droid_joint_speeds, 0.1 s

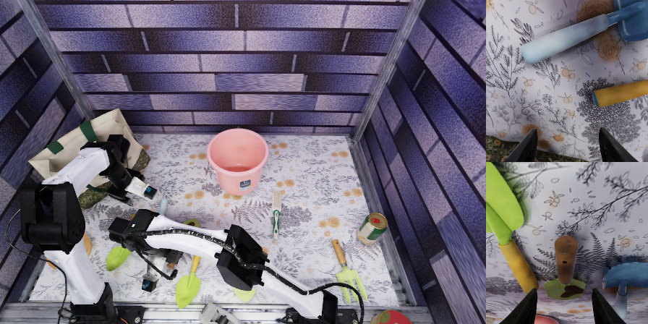R joints 74 142 136 -85 14 -91, 173 139 64, 22 -9 -97, 28 96 -3, 53. L joints 1 108 86 -66 6 113, 360 297 85, 4 -9 -100, -93 37 -7, 60. Camera -142 -85 881, 64 1 -77, 1 -100 0

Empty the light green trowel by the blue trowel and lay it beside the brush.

[0.00, -0.07, -0.42, 0.32, -0.01, -0.04, 0.45, 0.00, 0.00, 0.00, 0.00, 0.00, 0.00, 0.36]
